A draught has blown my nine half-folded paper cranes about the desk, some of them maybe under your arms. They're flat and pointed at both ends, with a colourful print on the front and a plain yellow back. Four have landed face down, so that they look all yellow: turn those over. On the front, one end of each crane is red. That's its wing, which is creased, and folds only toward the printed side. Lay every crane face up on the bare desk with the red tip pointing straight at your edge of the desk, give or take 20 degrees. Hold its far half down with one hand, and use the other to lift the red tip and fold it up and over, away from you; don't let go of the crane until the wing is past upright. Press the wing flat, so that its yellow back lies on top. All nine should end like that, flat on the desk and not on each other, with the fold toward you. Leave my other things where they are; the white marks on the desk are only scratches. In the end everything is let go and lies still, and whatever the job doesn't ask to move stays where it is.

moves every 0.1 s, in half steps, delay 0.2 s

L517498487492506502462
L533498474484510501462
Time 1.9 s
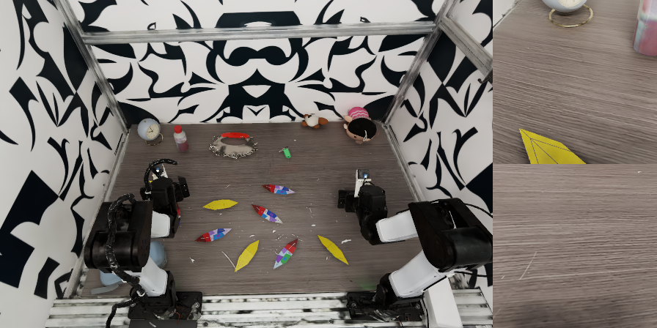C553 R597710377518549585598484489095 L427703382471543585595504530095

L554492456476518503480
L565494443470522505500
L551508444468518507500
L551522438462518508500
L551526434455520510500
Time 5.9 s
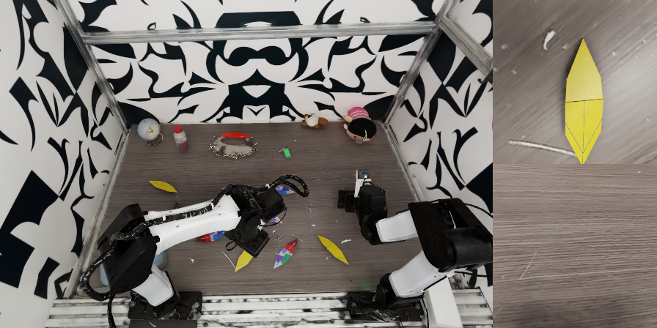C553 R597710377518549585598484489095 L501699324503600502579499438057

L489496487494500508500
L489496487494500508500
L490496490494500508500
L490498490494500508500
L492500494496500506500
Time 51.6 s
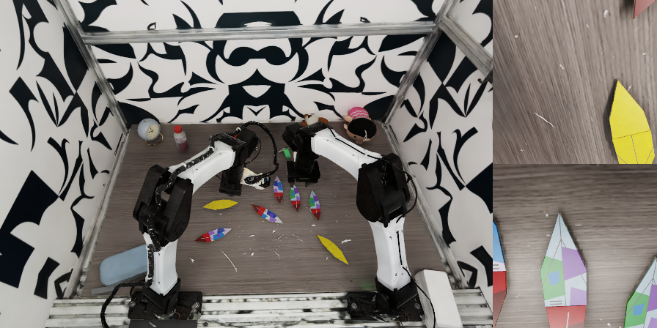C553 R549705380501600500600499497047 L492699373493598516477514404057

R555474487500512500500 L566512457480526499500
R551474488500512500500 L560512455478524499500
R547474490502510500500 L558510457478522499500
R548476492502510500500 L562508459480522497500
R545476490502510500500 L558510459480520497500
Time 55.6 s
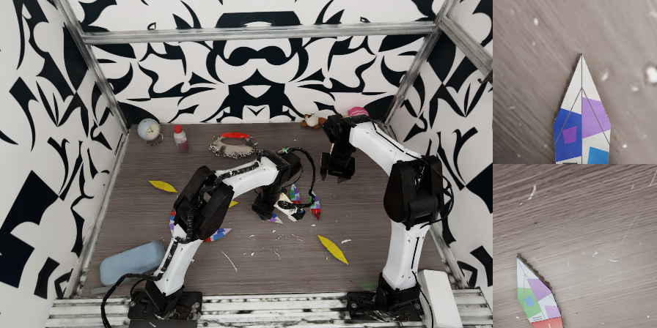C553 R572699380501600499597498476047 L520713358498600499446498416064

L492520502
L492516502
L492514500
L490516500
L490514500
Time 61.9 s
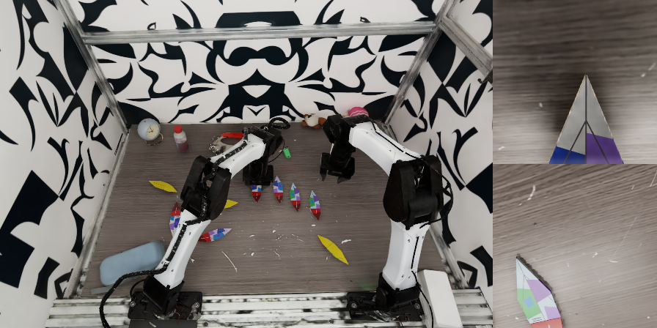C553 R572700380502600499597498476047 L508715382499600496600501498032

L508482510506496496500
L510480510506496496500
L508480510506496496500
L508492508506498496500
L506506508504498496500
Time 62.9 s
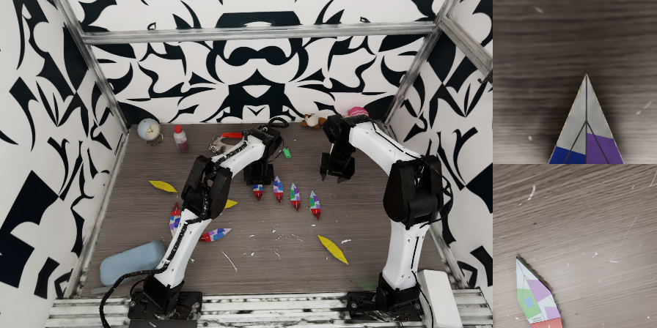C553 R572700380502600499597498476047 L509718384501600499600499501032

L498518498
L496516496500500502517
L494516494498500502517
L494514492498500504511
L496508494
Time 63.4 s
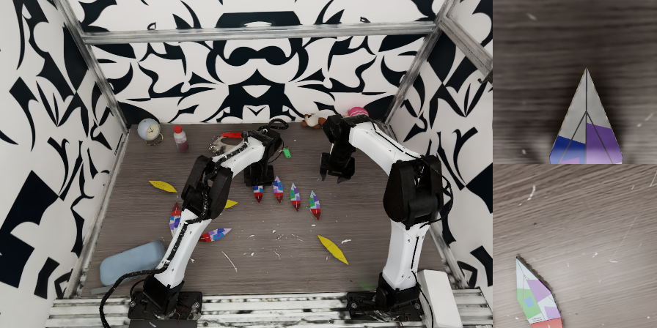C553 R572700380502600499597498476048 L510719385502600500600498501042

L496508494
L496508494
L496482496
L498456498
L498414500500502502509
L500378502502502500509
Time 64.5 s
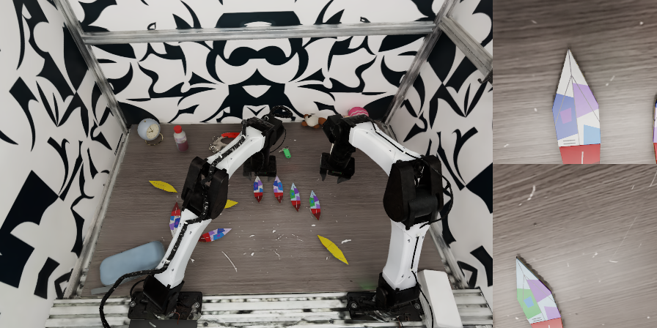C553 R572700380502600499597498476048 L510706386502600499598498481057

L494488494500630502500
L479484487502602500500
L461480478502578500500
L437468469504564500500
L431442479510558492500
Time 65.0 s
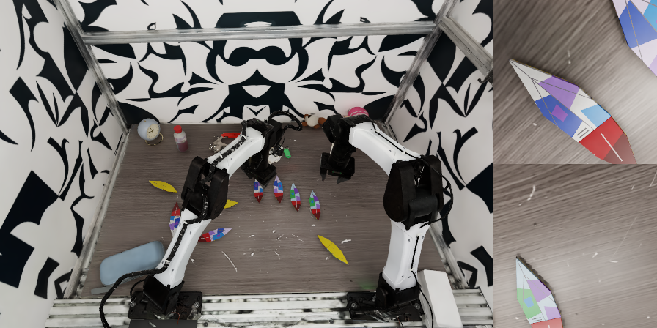C553 R572700380502600499597498476048 L509708383498600495569497427057

L442434491515548489500
L444440491517548489500
L445456485512548491500
L447466480510546494500
L453466486510542494500
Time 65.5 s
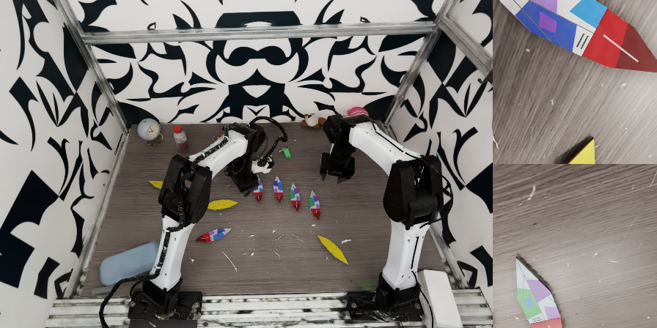C553 R572700380502600499597498476048 L494705374497600493543495410057

L462466492512538493500
L470466495510534492500
L474468497510528494500
L480470499510524494500
L486474499508518494500
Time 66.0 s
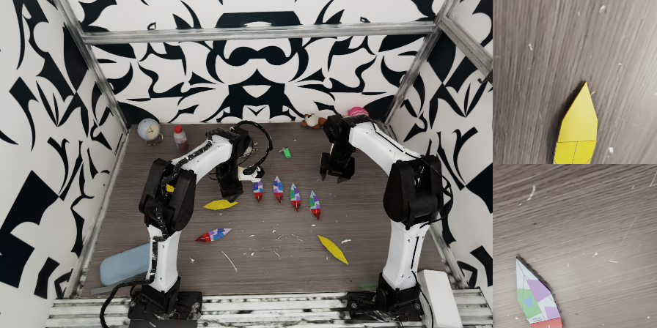C553 R572700380502600499597498476048 L485703370497600494525495403057

L488474499508516496500
L488474499508514496500
L484474497508514496500
L482474497508514494500
L486472501508512494500
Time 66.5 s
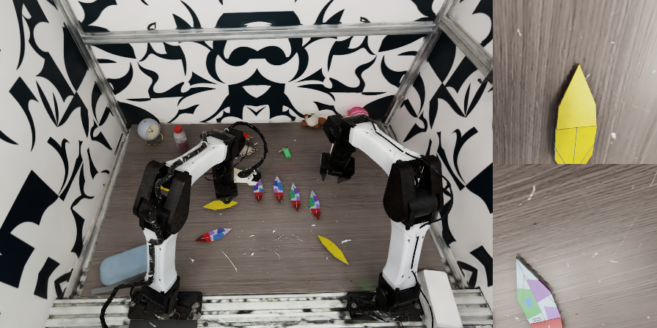C553 R572700380502600499597498476048 L483703368497600494518495402057

L492474504508510496500
L500476504508508496500
L502476504506506496500
L502476504506506496500
L500476502506506496500
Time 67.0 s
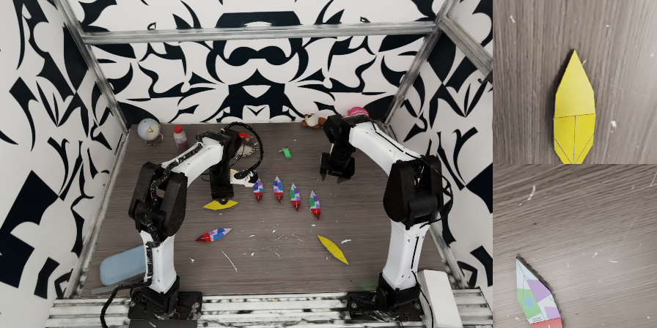C553 R572700380502600499597498476048 L481703368497600495515496401057

L502478502506504496500
L500482502504502496500
L500492500
hold
hold
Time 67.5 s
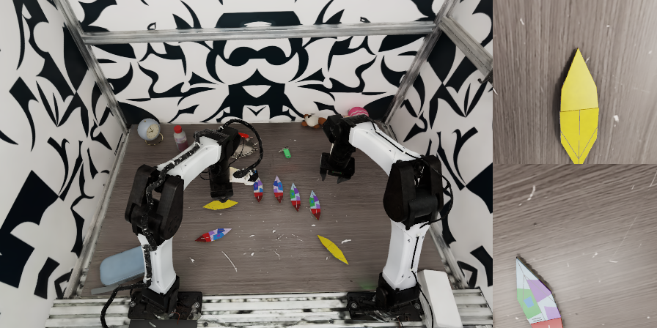C553 R572700380502600499597498476048 L481699368499600499512499401057

hold
hold
L496532500498498500516
L490560500498498500516
L488582501498498500508
L492584506
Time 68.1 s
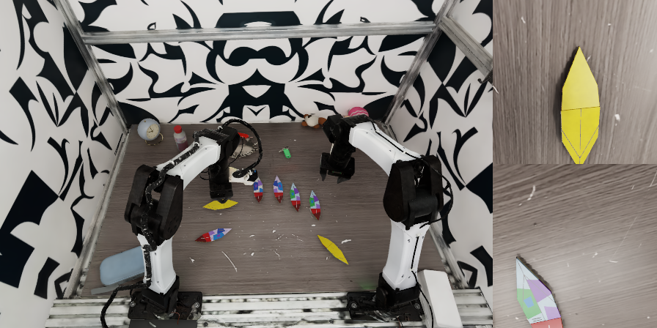C553 R572700380502600499597498476048 L480702368499600498513498401072

L499574514
L505554512
L506548510
L506544508
L504542504
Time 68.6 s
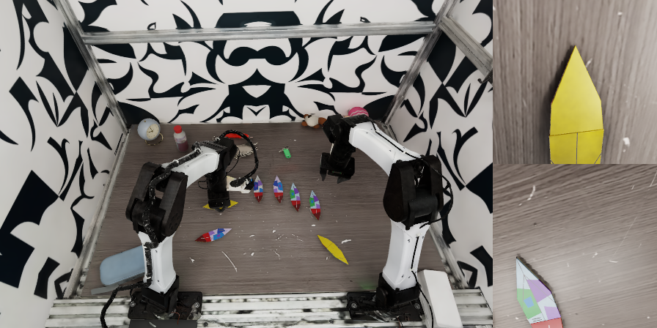C553 R572700380502600499597498476048 L478712368499600498513499401072

L502536500
L502528500
L502524498
L502524498
L500524496
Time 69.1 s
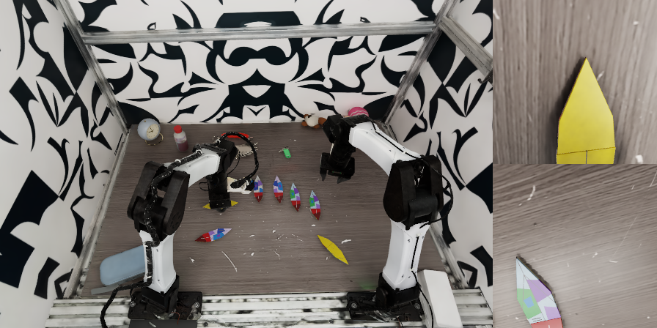C553 R572700380502600499597498476048 L478714369499600500513500401072

L500522496
L500520496
L502518500
L502518500
L502514502
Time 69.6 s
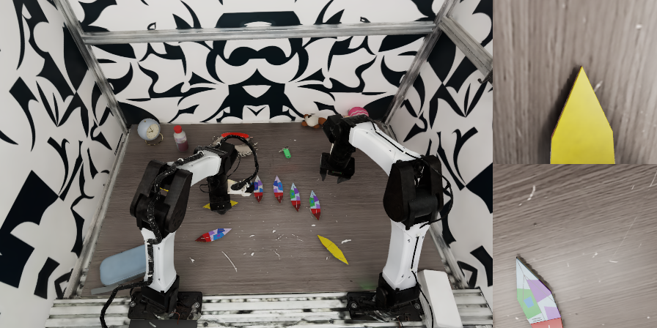C553 R572700380502600499597498476048 L478718368499600498513498401072

L502514502
L502516502
L500512500
L500508500
L500504500
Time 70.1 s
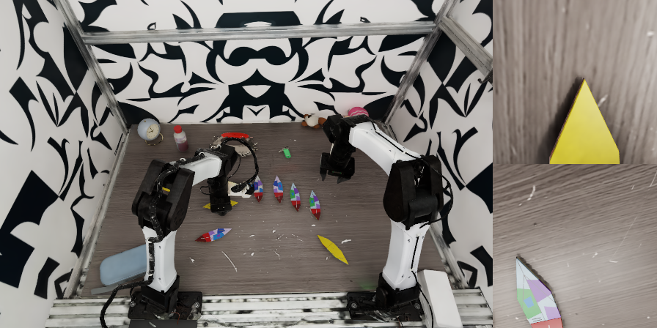C553 R572700380502600499597498476048 L479721369499600498513498401072

L500506500
L500506500
L500506498
L500506498500498500493
L500506498500498500493
L500506498500498500488
L498506494498498502491
L498506494498498502465
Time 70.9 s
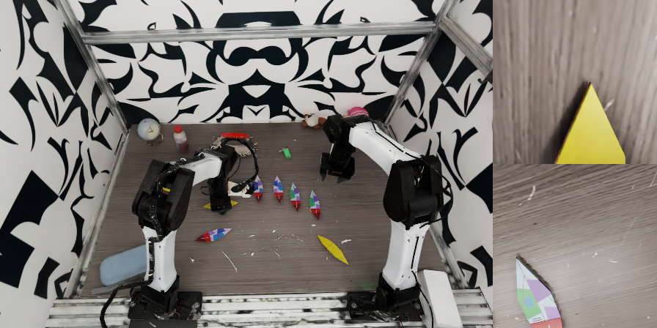C553 R572700380502600499597498476048 L479721369500600499513499401062

L498506494498500502470
L496506494498500502484
L496504496498500502495
L496504496498500502495
L498506496498500502495
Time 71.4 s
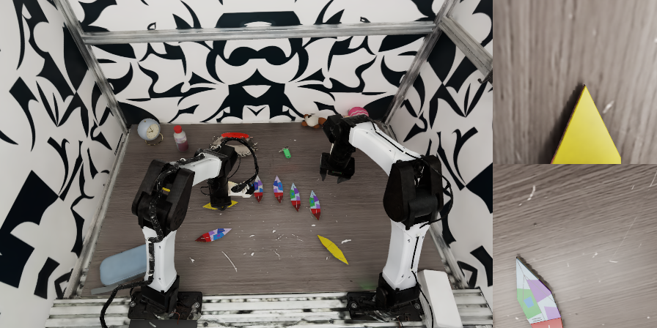C553 R572700380502600499597498476048 L479721369500600499513499401032

L496504496498500502506
L496506494
L496504496
L496506494
L496506494
L496506496
L496506496
L496506496
L496476494
L496446494
L502416494502504498500
L510388500510508492500
L518382511519510489500
L527388513527518481500
L536406510531526475500
L542428506533534472500
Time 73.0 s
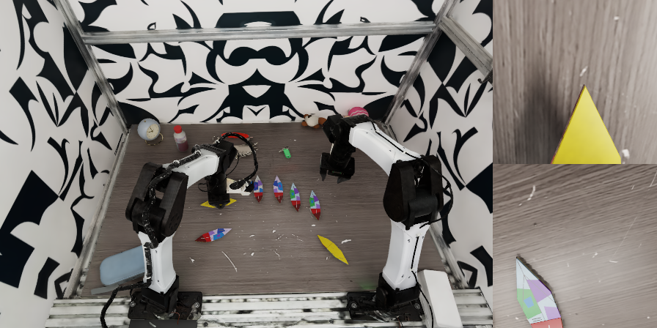C553 R572700380502600499597498476048 L479710368502600500512500401032

L548442502538538468500
L552450508542538466500
L557448519546538464500
R492496498502500510517 L561444525548540462500
R482490493503498518517 L565442529550540460500
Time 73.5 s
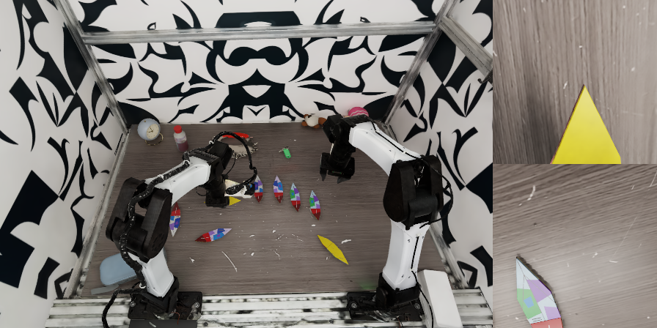C553 R572700380502600499597498476048 L483706363517598512495513401032

R467484488505498532509 L565440527550540460500
R455476484506496544500 L565440527552540460500
R447464484510494553500 L565438527554540460500
R441456487511494557500 L567436527554540458500
R439456487513492559500 L567428527554540458500
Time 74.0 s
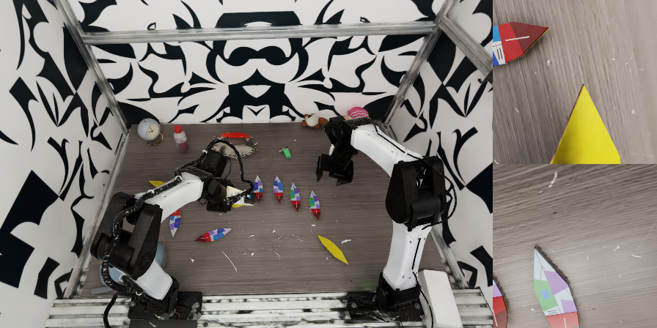C553 R569700378490599499597510477064 L489705362536591523481531407032

R435460487511492561500 L567418529556540457500
R435460487511490563500 L567410527556540457500
R432458489513490563500 L567406525558542457500
R432456491515490563500 L565404523558540457500
R432452489515492565500 L561406521558540457500
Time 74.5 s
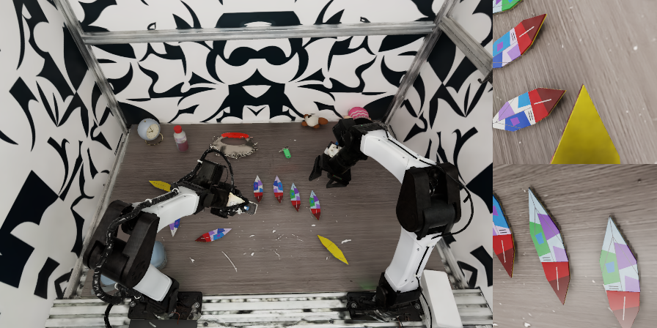C553 R559696375457590501588542479064 L499702361559575529470554421032

R432450491517492565500 L559404521558540457500
R434450493517492565500 L557404521558540457500
R434448493517492567500 L557408517558540457500
R436446495517492567500 L555418513554540456500
R436444493517494567500 L552422508554540458500
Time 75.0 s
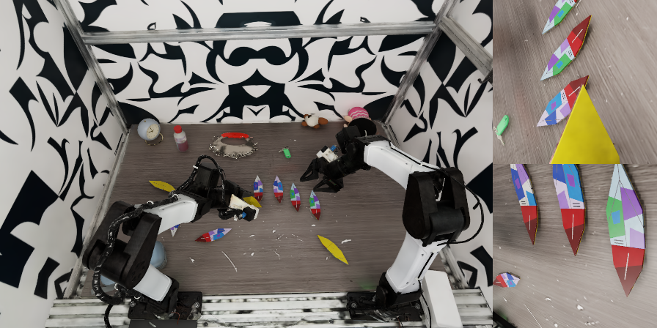C553 R548694372431572503571569483064 L507696361579554529470575442032

R436440493519494567500 L552418508556540459500
R436438493519492569500 L550416508558540457500
R436436493521490569500 L548418504558540457500
R434434491523488569500 L546422500558540457500
R436434489523488569500 L544422496558540459500
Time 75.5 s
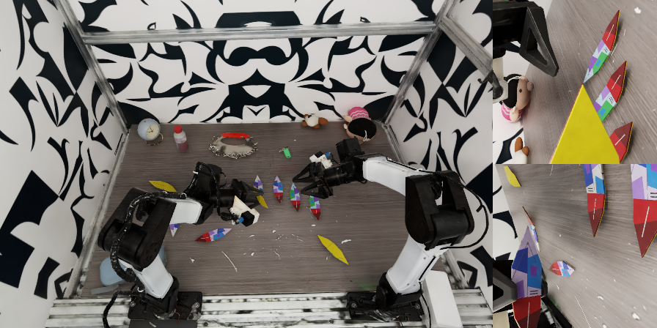C553 R540693370411546506545588485064 L514693360593532520477590463032

R440432491523488565500 L542422496554536460500
R446434493523488561500 L540422496552534460500
R456446490522488553500 L536420502548528464500
R465452482520488545500 L532422501543524470500
R467452480520488535500 L522426501535518478500
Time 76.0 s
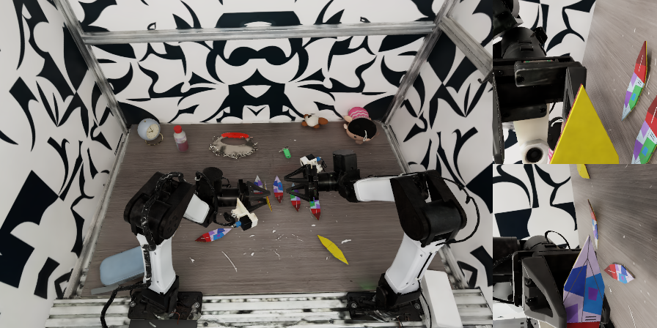C553 R530690370402517507516598488064 L520692359599512507489598483032

R469452481521490525500 L516436503529512483500
R479454483519490517500 L512448505521508487500
R489464485518494511500 L510456506516504491500
R495478488512496507500 L510460508514504491500
R496486490510496504500 L510460508514502493500
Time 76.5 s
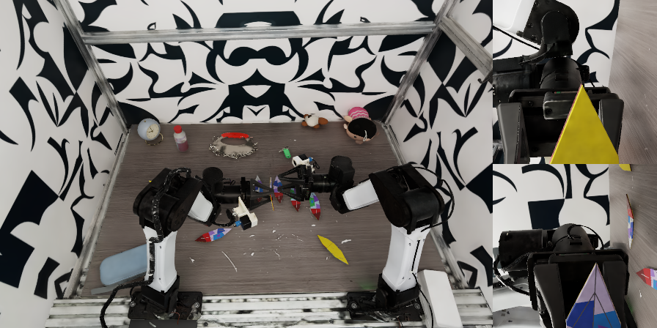C553 R525685369400504505504600493064 L521688358600505501495600493032

R497490488510496504500 L508466508512502493500
R495490488510496502500 L506478502508502496500
R486494489508496502500 L502484500
R480498491506496502500 L500490500
R480498495 L500492500
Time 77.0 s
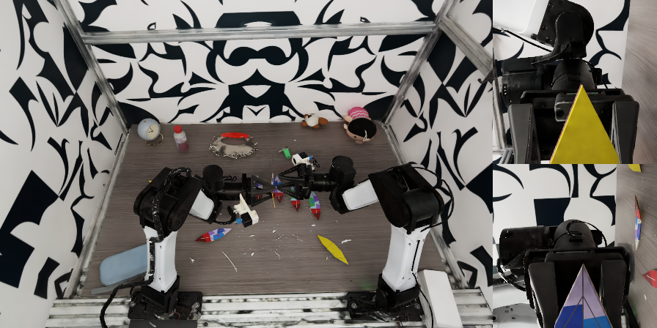C553 R524684368400502504502600496064 L522684359600502500498600499032

R482500501 L500492502
R488498505 L500492502
R488496509 L500496502
R483494511
R485494513
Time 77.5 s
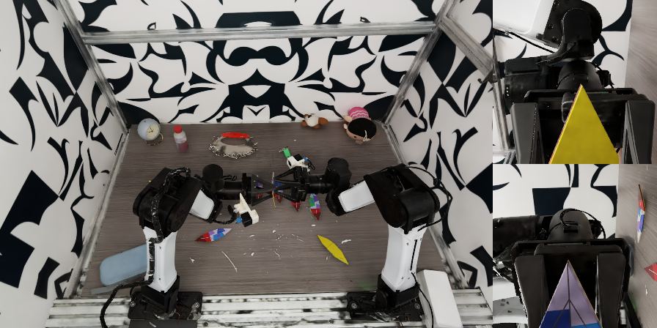C553 R521684366400502500502600497064 L522682359600502499498600500032

R489494514502504500492
R493494514502504500492
R497496514502504500487
R497496514502504500491
R495496514502504500489
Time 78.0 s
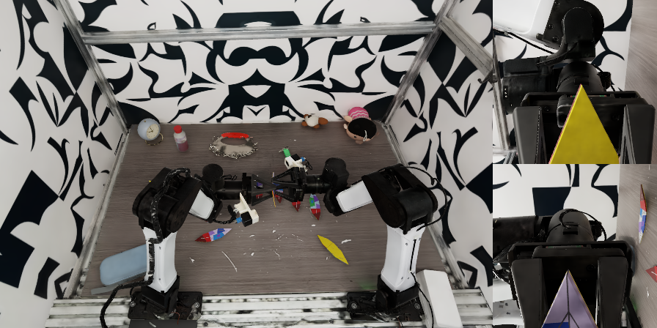C553 R520684366400502500502600497055 L522683359600502499498600499032

R495498512500504500494
R498502506498502498482
R500504502498502498485
R500502500500500500492
hold
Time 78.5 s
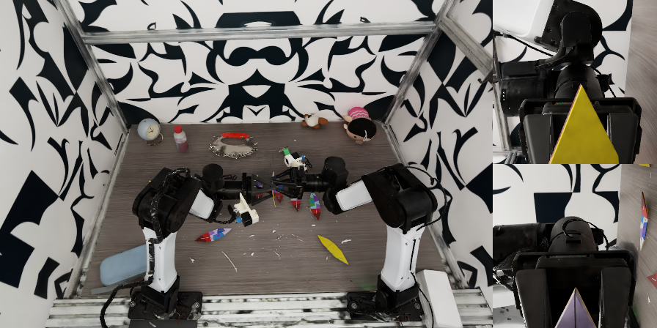C553 R519684367400502502502600497032 L522682359600502499498600500032

hold
hold
R500500500502500500506
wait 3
L500502500498498500526
L500502500498498500526
L500502500498498500516
hold
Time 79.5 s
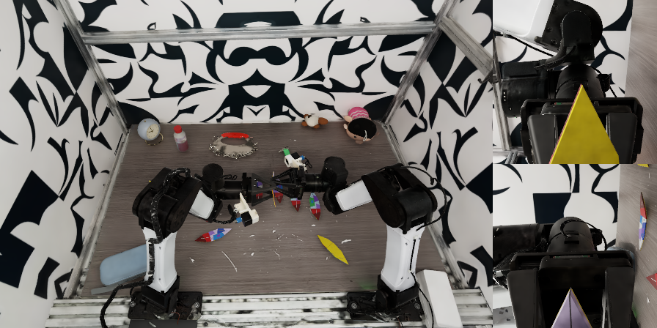C553 R519684367400502502502600498032 L522682359600502499498600500057

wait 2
R506498500 L488502497
R512500499 L476502499
R528498499 L458500498
R542500498 L444494501
R538500496 L428490499504494498500
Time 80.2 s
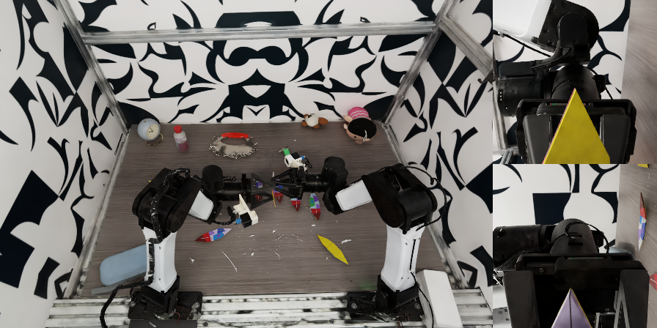C553 R519684367400502502502600498032 L521684359600502500498600498057

R526498491 L422484496506490498500
R513492487 L416480494508484498500
R509492488 L414480496508480498500
R509490488 L412482496508478498500
R504490490 L412486498508476498500
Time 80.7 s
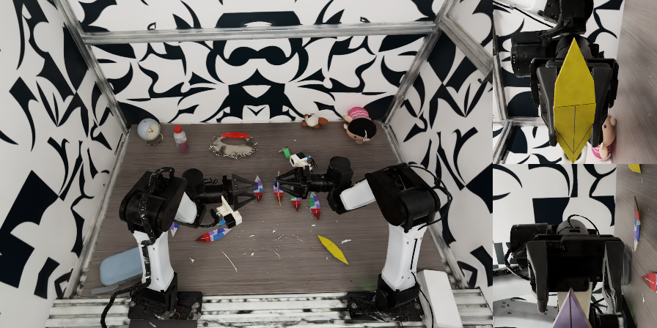C553 R523685369400502504502600496032 L506684360599503511498600496057

R504488494 L412486498508476498500
R504488498 L412486498508476498500
R500492498502500494500 L412486498508476500500
R498500496501502486500 L412486498508478500500
R494506494497502480500 L414486498508478500500
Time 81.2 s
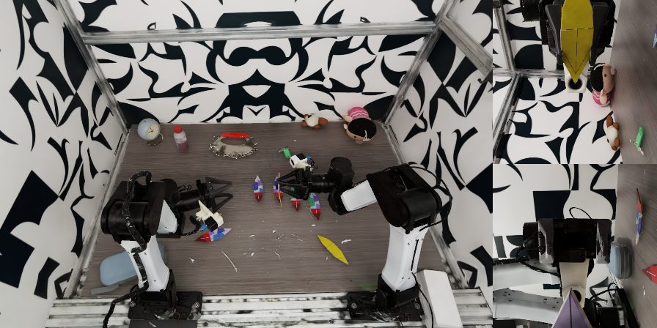C553 R524684367400502502502600498032 L487684362595502532499600495057

R490520490493502472500 L414490496506478500500
R488534491490502463500 L414492494506478500500
R484540489488502459500 L416492494504478502500
R483544485488502455500 L416494494504478500500
R485550479486502453500 L416494494504478500500
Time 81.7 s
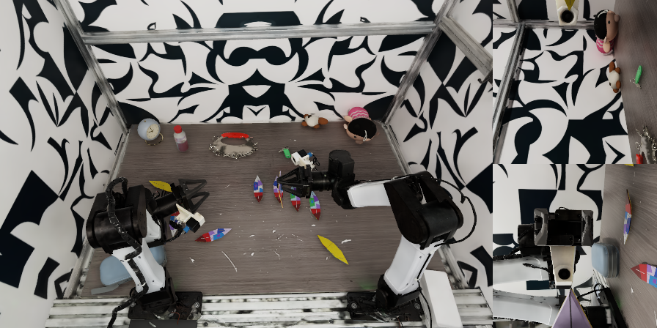C553 R523681365401515503515599503032 L466683363585502553500600497057

R487552477486502451500 L416494494504478500500
R489552475488502449500 L416496494504478500500
R489550473491502446500 L416496494502478500500
R493544476490502451500 L434498495502484500500
R495546476492502450500 L448496498502488500500
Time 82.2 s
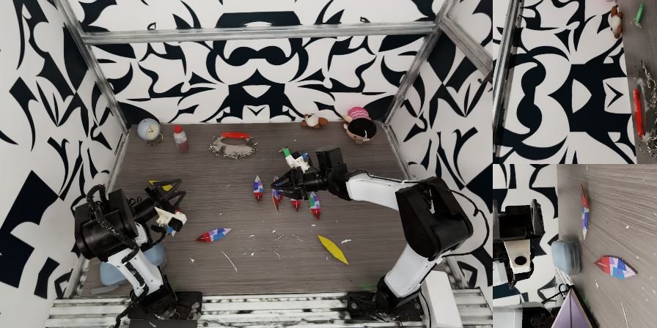C553 R520686362408539502539592502032 L448683364572502569499600498057

R495548474493502444500 L458496498504492500500
R493552470493502438500 L470496501
R493554468493502436500 L482498501
R499564468491504434500 L494498502
R503572468491506430500 L494500500
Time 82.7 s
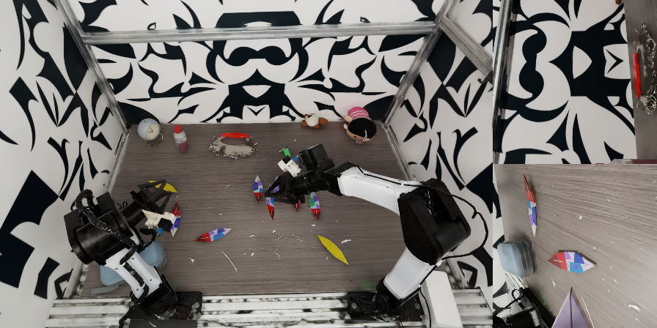C553 R517691358420561502561580503032 L440682363567502575499600498057

R505582468489506427500 L494500502
R507586468489506425500 L494500502
R511584468489508425500 L496500502
R516580467489510425500
R518566467491510426500
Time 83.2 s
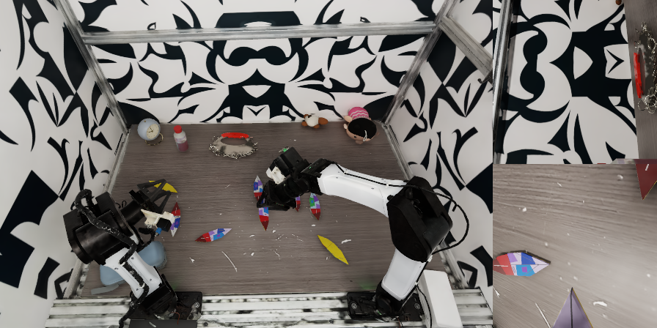C553 R512700353449586502586551506032 L439682364567502574499600498057

R520554465491510426500
R524556465491510430500
R530566465491510432500
R538578468491510438500
R539582472493510446500
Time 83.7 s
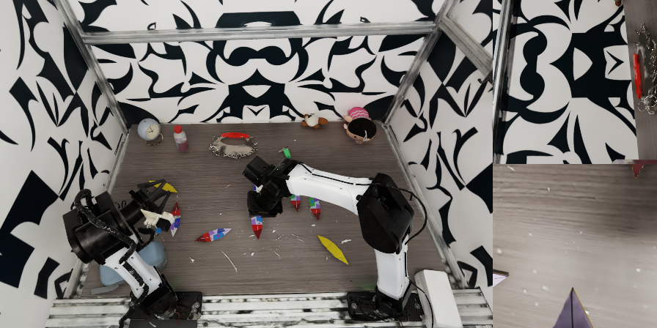C553 R507707349478598503597522506032 L439682363568502574499600498057

R539562478494508458500
R535538484495508470500
R529520489497506478500
R525516489497506482500
R523516487495504482500 L506502496492494500500
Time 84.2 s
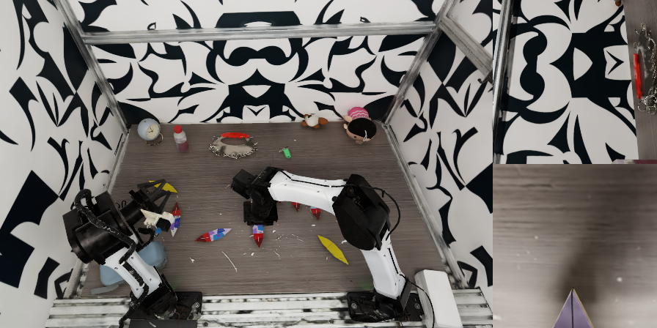C553 R509715347494600502600506504032 L439682363568502574499600498057

R523516487495504482500 L512502491484490501500
R521524487495504484500 L525504483472484505500
R519532487495502486500 L533520478458478504500
R515530489496502490500 L539548476442474499500
R512526491496500494500 L539560474432470499500
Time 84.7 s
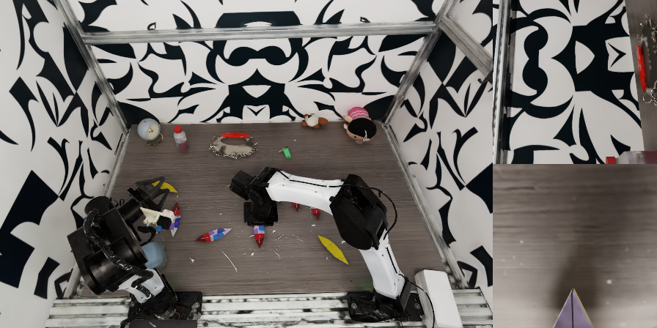C553 R511717346499600501600501502032 L441677362563507578494600496057

R510522492 L537558472430468503500
R510522492 L531556469432468505500
R508522492498500496516 L527556469432466507500
R510520492498500496516 L524554467434466507500
R510496492496500496511 L519546469436464509500
